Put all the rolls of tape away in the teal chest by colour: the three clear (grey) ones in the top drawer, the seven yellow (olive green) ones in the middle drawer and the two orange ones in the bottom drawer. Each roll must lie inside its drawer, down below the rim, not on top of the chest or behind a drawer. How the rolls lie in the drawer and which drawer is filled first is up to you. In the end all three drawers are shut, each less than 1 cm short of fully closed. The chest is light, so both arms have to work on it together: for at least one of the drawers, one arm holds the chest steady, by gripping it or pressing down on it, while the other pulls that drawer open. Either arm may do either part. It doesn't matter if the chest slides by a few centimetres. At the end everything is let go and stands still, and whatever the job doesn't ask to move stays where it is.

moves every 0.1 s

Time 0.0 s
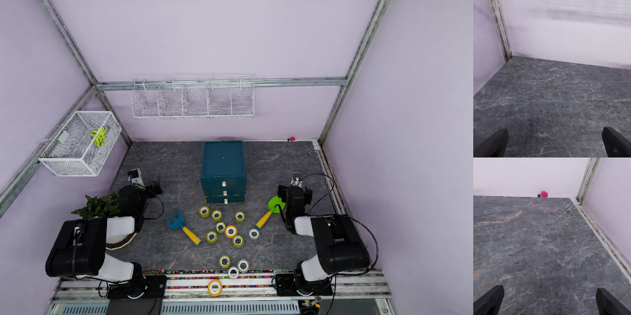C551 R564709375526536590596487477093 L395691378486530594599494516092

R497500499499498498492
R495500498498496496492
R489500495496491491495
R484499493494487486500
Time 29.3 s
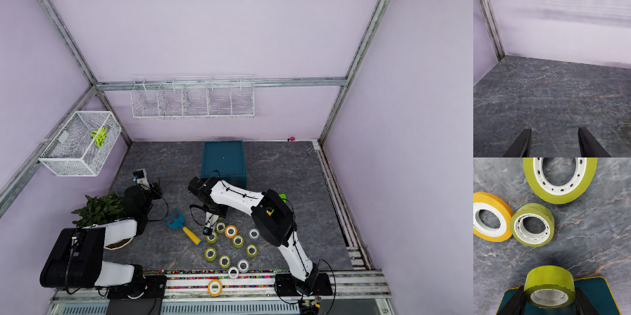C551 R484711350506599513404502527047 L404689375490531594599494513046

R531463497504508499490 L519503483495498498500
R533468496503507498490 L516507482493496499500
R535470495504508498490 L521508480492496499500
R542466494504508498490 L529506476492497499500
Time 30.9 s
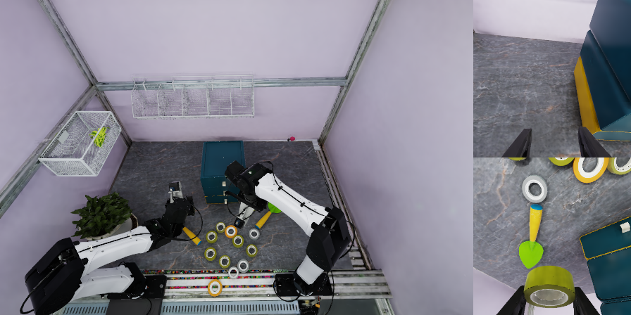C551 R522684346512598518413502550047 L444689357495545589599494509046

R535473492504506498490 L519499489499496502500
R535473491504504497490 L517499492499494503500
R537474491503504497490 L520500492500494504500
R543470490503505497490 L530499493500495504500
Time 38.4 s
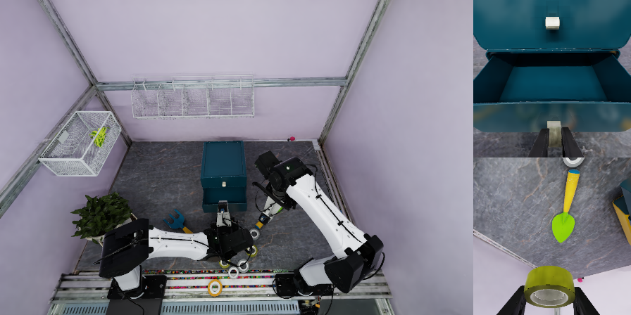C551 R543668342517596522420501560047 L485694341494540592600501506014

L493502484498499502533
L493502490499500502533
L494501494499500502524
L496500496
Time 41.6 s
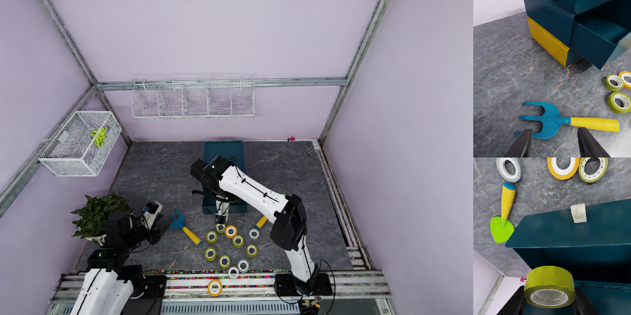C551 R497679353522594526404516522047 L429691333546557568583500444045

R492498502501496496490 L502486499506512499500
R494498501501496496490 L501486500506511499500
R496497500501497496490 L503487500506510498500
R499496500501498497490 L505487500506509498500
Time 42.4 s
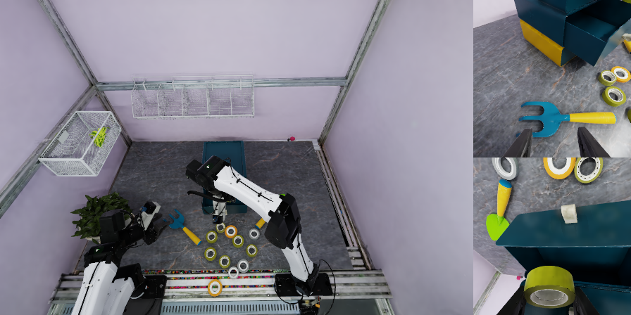C551 R494679354523594527404518519047 L428690333552556564578500437045

R501497500 L504489502505503499500
R501498500 L502492502504502499500
R501499500 L501493503503501500500
L500495503
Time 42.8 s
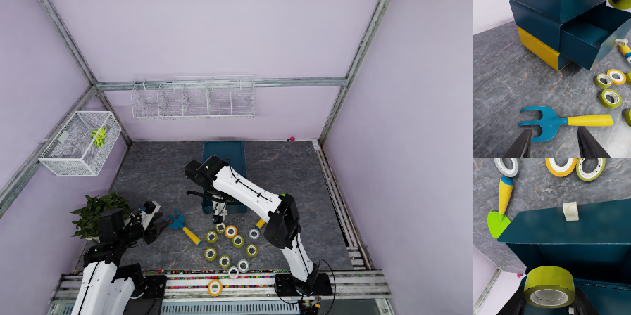C551 R494679354524593528404519519047 L429688333555553565576501435045

L499498502
hold
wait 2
R501507500498500498490
R502514502497499496490
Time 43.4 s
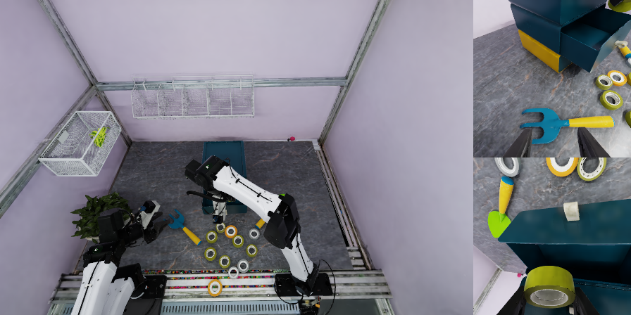C551 R494679354524593528404520518047 L429687333555553565575502434045

R502525504495499494490
R502532506494500493490
R502527506496500495490
R500525507
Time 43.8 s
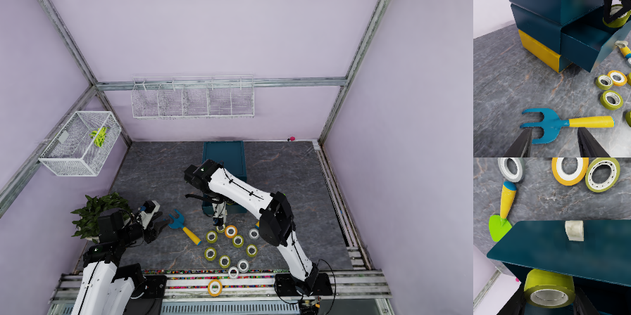C551 R494687354531592523405528515047 L429687333555553565576502435045

R500521508
R499520510
R498517510501501502490
R497513510502501503490
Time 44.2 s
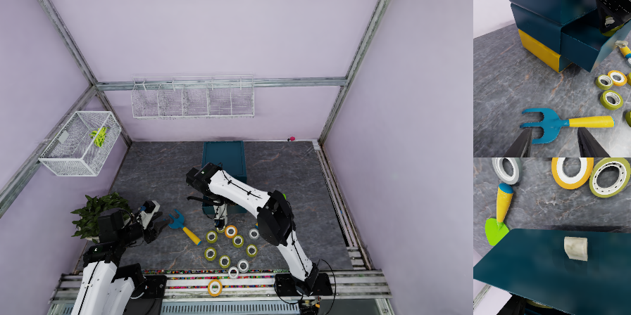C551 R494692355532592523406529515047 L429687333555553565576502435045

R497512509502501503490
R498514508
R498513509
R498513509
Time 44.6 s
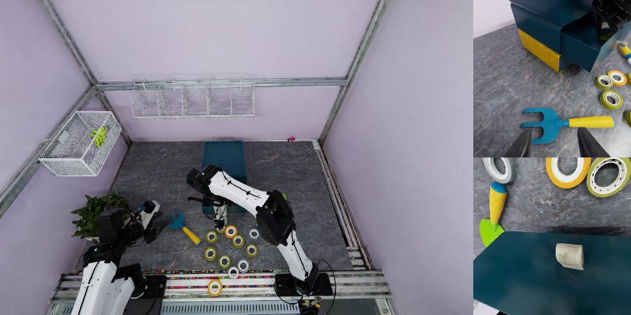C551 R494694356531592523405529515047 L429687333555553565576502435045

R499512508
R500510507
R499508506
R499506506
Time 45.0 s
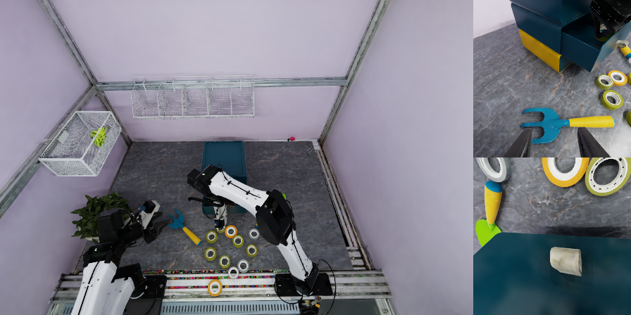C551 R493696356531592524405528515047 L429688333555553565576502435045

R500506505
R500506505
R501506504
R500504503
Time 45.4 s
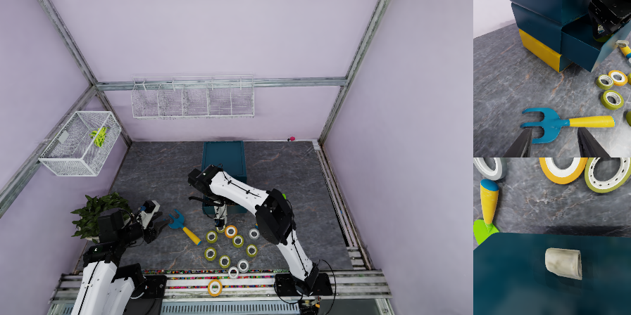C551 R494697358531592524405527516047 L429688333554553565576502435045

R499502501
hold
hold
hold
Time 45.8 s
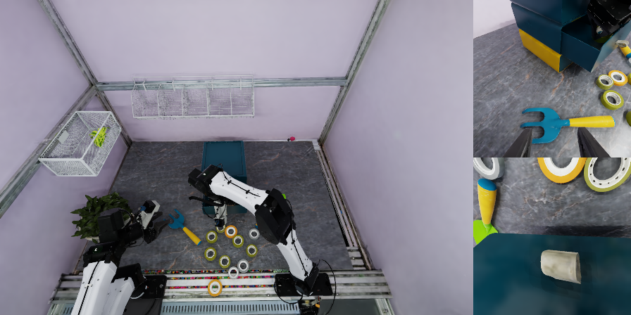C551 R494697358530592524405527516047 L429688333554553565576502435045

R500499499499500500514
R500499499499500500509
R500499499500500500508
hold
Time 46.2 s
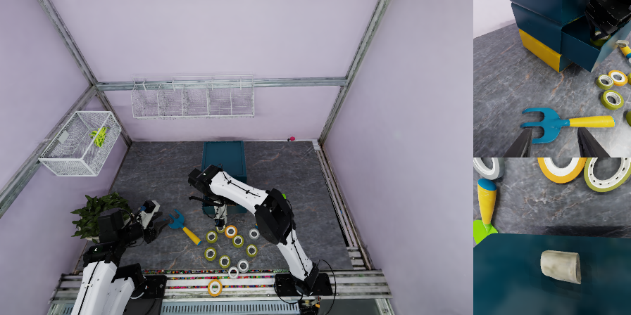C551 R494697358530592524405527516056 L429688333554553565576502435045

hold
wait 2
R500491498
R500484496
R500470493
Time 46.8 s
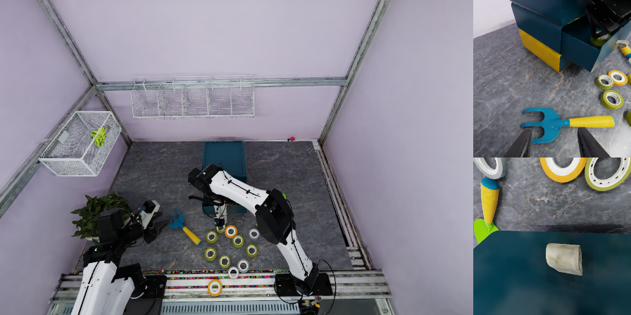C551 R494696358531592524405527516056 L429688333554553565576502435045

R501460491
R499458479502503503495
R497460468503505505495
R495473456503506506500
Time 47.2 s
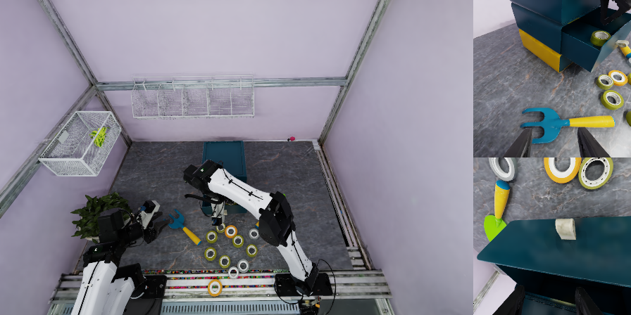C551 R491686353528592525405524517052 L429688333554553565576502435045

R492478452505507508500
R494484457504507507500
R493501464503507508500
R491516471503506509500
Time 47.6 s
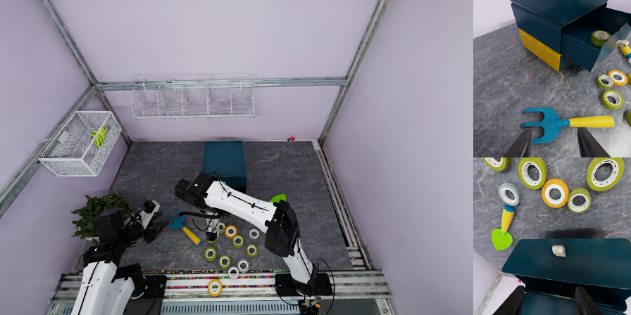C551 R489684340526593527404521520052 L429688333554553565576502435045

R492517480503505508500
R486521489504504512500
R482525495504503514500
R484531496503502515500
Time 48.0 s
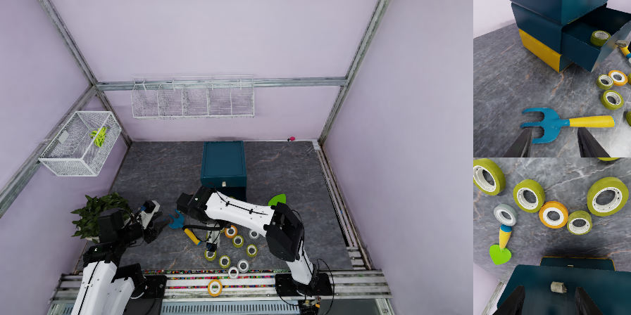C551 R490693335525593527404519522052 L429688333554553565576502435045

R480531499503500515500
R478527501503500515500
R477521503503499515500
R479516502502499514500
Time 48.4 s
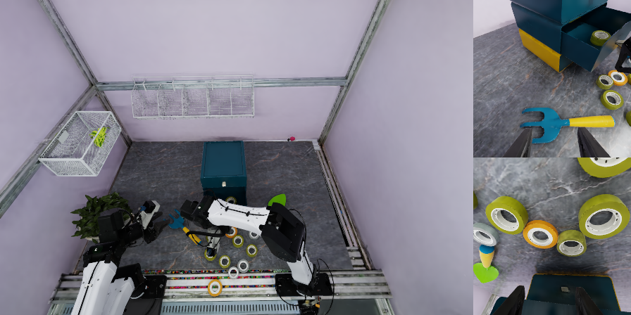C551 R488705335519594527403514522052 L429688333554553565576502435045

R482513502502499512500
R485505502502499510500
R487503502501499508500
R489503502501499507500
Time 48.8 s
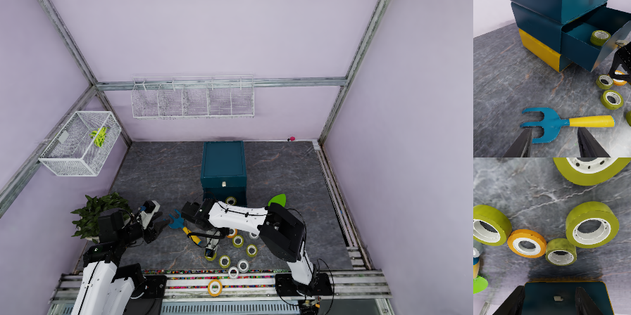C551 R485709335513595527403507522052 L429688333554553565576502435045

R491505502500499506500
R494507502500499505500
R493507502500499505500
R493508501500499505500
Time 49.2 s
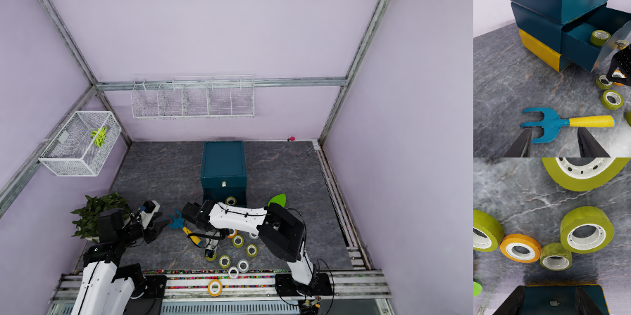C551 R484712335510596527402505520052 L429688333554553565576502435045

R494507501500499504500
R495505501500499504500
R496503502500499503500
R497502501
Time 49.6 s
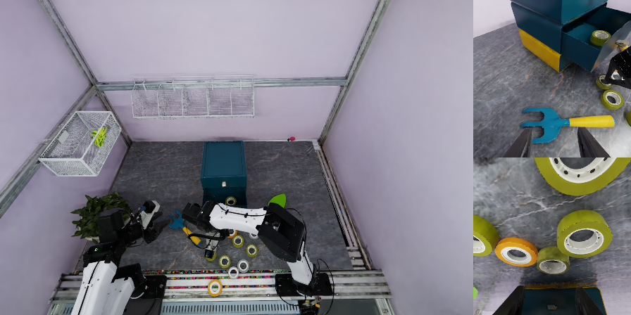C551 R483713335509596527402503519052 L429688333554553565576502435045

R497501501
R497501501
R497501501
R498501501
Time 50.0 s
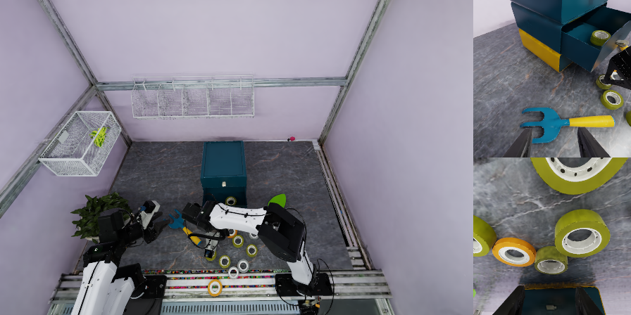C551 R483713335508596528402502519052 L429688333554553565576502435045

hold
hold
hold
hold
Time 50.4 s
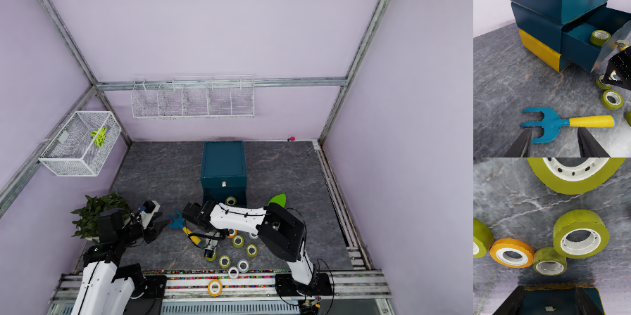C551 R483713336507596528402502519052 L429688333554553565576502435045

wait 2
R501505500
R501511501
R501514501
R499511502
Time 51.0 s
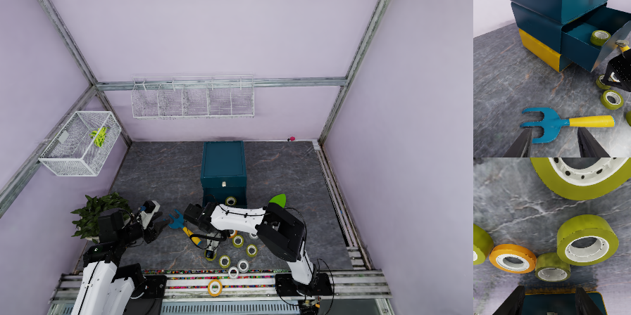C551 R483715335507596528402502519052 L429688333554553565576502435045

R498510503
R498511503
R500513503
R500515503
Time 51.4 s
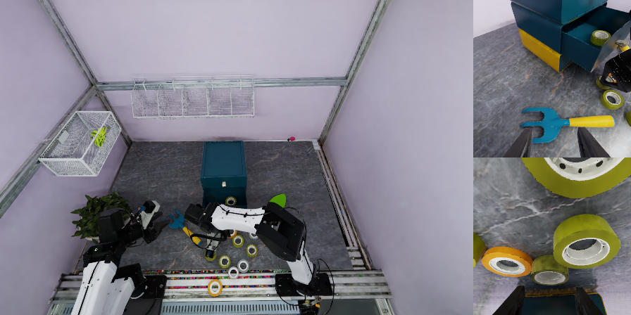C551 R483717336506596528402500519052 L429688333554553565576502435045

R501515503
R500513502
R500510501
R499508500
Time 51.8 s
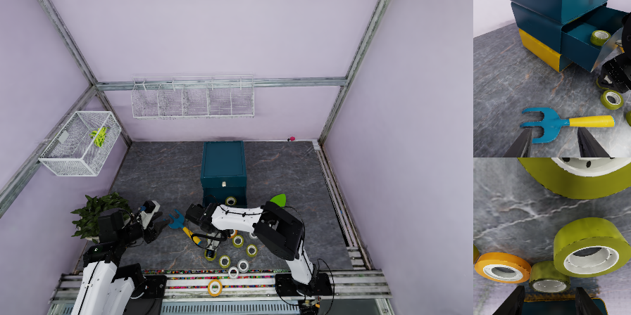C551 R483719337506596528402500519052 L429688333554553565576502435045

R500507500
R501507499
R501507499
R501507499
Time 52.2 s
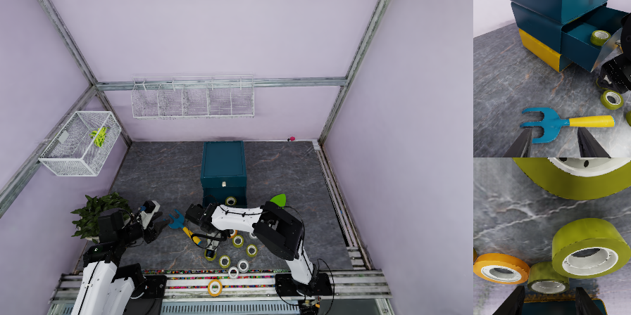C551 R483720337506596528402500519052 L429688333554553565576502435045

R501506499
R501503500
hold
hold
hold
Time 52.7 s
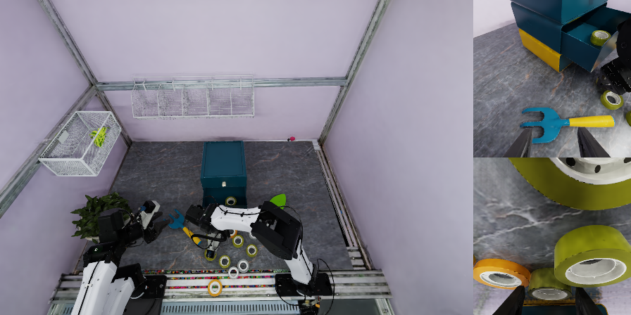C551 R483721337507596528402502519052 L429688333554553565576502435045

R500500500500501500460
R500500500500501500460
R500500500500501500460
R500500500500501500460
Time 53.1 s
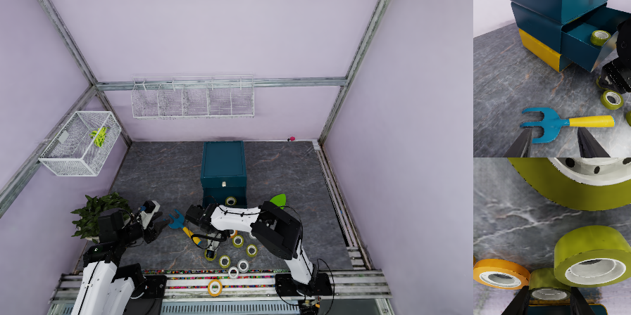C551 R483721337507596528402501519041 L429688333554553565576502435045

R500500500500501500460
R499491497
R498483494
R496467490
R494452489500500501490
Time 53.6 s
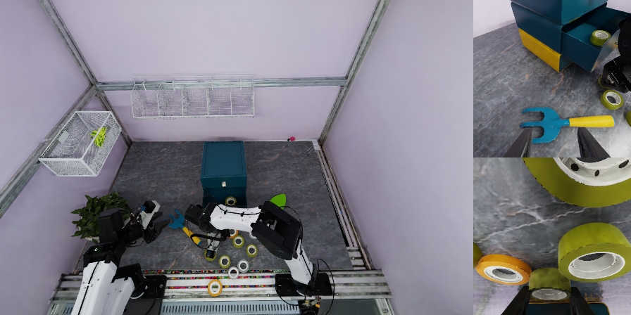C551 R483719336509596526402504520041 L429688333554553565576502435045

R491434488500498502490
R492422489499498502490
R497415494498498502490
R503415497497499500490
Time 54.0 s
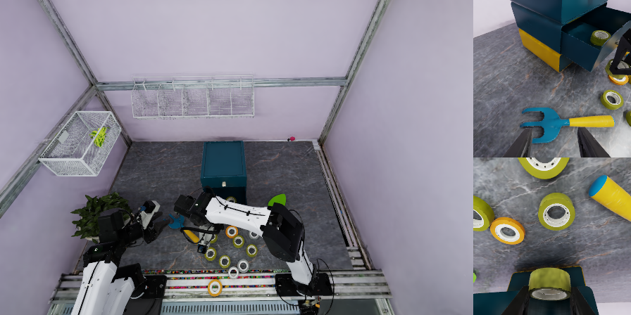C551 R477698336504596527402499518041 L429688333554553565576502435045

R512427506496498498490
R517438515496498497490
R519464527495497495490
R517484533494497493490
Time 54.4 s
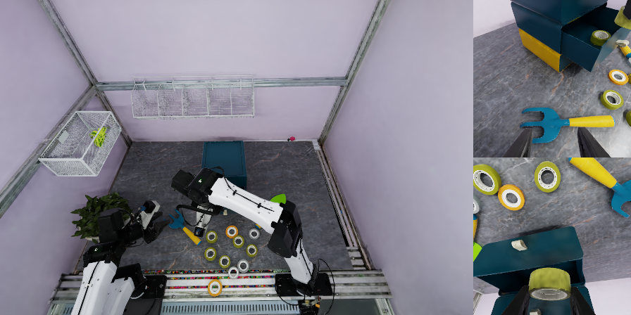C551 R478678344501596526402496519041 L429688333554553565576502435045

R513494534494495493490
R508504528494495493490
R506510523494495494490
R505521511493495493490
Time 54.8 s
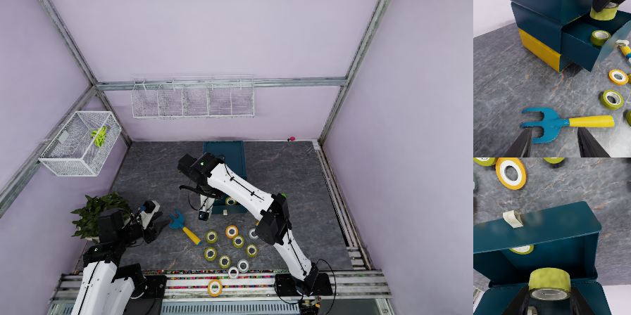C551 R480681356507597521402503519041 L429688333554553565576502435045

R503527504492496492490
R502519498494496494490
R502517497496497496490
R501514498498498498490
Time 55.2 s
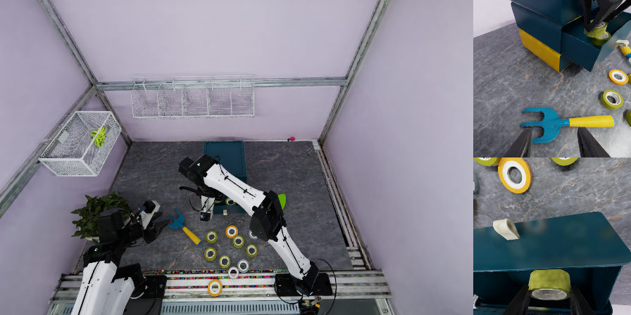C551 R480689357512598516402510516041 L429688333554553565576502435045

R501514499
R498510501
R497506502
R497503502501498503490
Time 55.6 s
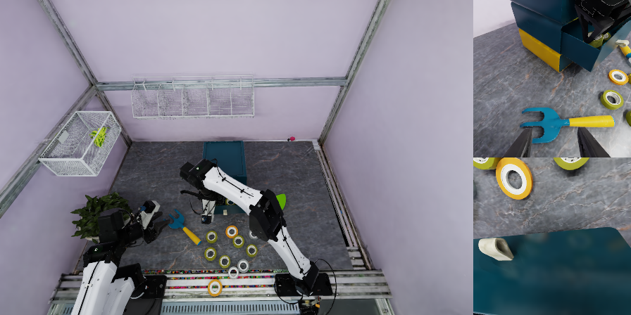C551 R481696356516598513402514516041 L429688333554553565576502435045

R498501502501498503490
R498500502501499503490
R498499502502499503490
R499498502502499503490
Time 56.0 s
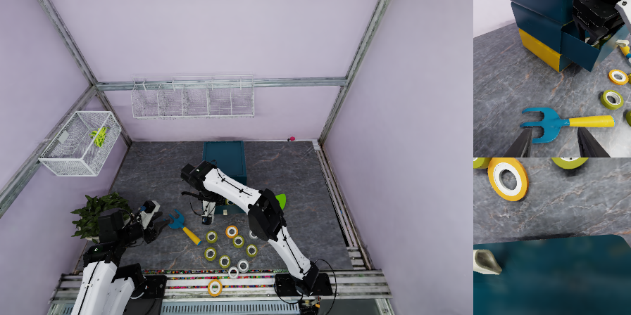C551 R481700357515598513402513516041 L429688333554553565576502435045

R499496501502499503490
R499492501502499503490
R499492501502499502490
R499492501501499502490
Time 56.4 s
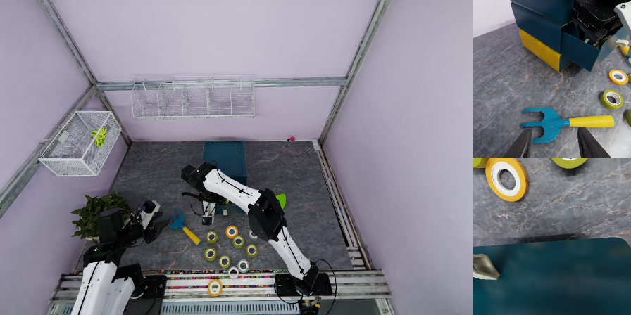C551 R481700357515598513402513516041 L429688333554553565576502435045

R499492501
R499492501502499502490
R499492501
R499492501
R500493500
R501494499
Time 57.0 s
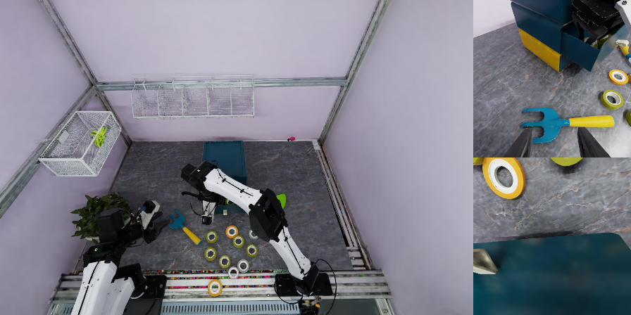C551 R480699357513598515402511515041 L429688333554553565576502435045

R501496499
hold
hold
R501502499
R501502499
